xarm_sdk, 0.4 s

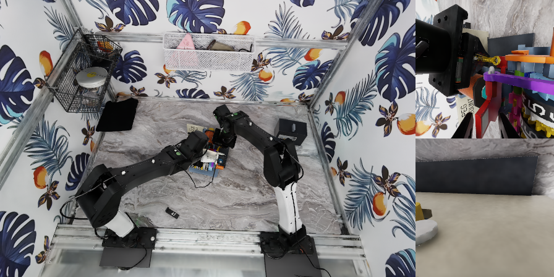R 404 -40 76, 14 20 -97, -22 -95 -23, 9. L 334 29 154, 64 -33 -69, -69 16 -71, 28. Camera -144 17 936, 56 0 -83, 3 -100 2
right.set_servo_cartesian([403.6, -40.2, 76.0, -166.8, -4.9, -14.1])
right.set_gripper_position(84)
left.set_servo_cartesian([333.8, 28.7, 154.3, -134.4, -7.0, -110.4])
left.set_gripper_position(255)

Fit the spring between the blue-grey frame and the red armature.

right.set_servo_cartesian([404.5, -40.3, 77.6, -166.5, -5.3, -14.2])
right.set_gripper_position(0)
left.set_servo_cartesian([333.8, 28.7, 154.3, -134.4, -7.0, -110.3])
left.set_gripper_position(260)
